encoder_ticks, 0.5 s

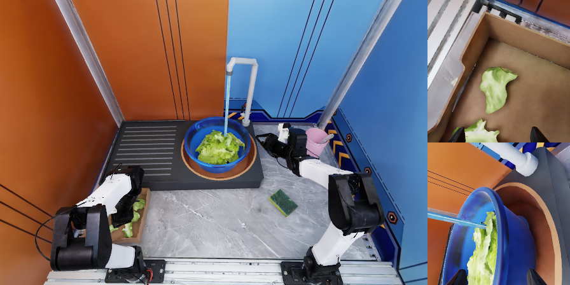R joints 6 101 58 17 -30 48, 479 -171 169, 73 58 -36, 5 -58 -82, 51. L joints 3 81 46 -68 -32 -114, 161 406 81, -22 52 -83, 91 41 1, 55. Camera -121 31 860, 65 1 -76, 1 -100 0
2121,3196,2712,2244,1711,2596,51,2086,2969,2567,1280,1685,753,55

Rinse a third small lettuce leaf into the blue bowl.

2121,3196,2712,2244,1711,2596,51,2202,2994,2421,1542,1664,912,55
